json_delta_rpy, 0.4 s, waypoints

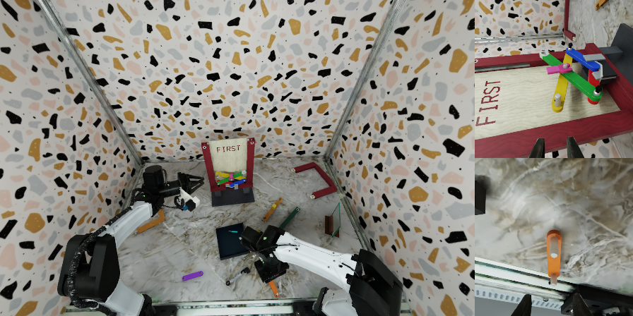R 107 -135 77, -18 -8 -98, 38 -92 0, 34. L 424 128 232, 42 -88 -22, -9 21 -97, 18. Camera -43 -27 865, 68 0 -73, -2 -100 -2

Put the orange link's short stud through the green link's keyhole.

{"right": {"position": {"x": -9.6, "y": -6.8, "z": -65.5}, "rotation": {"roll": -0.1, "pitch": -0.1, "yaw": -0.3}, "grip": 0.38}, "left": {"position": {"x": 0.0, "y": 0.0, "z": 0.1}, "rotation": {"roll": 0.1, "pitch": 0.0, "yaw": 0.1}}}
